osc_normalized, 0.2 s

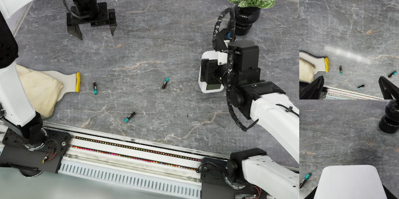R 305 -199 117, 73 22 -64, 27 -96 -2, 75. L 331 179 144, -1 -1 -100, 33 -94 0, 91. Camera -104 -73 710, 39 8 -92, 18 -98 -1

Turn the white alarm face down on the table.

[-0.086, -0.028, 0.013, 0.055, -0.245, 0.040, 0.26, 0.000, 0.000, 0.000, 0.000, 0.000, 0.000, -1.00]
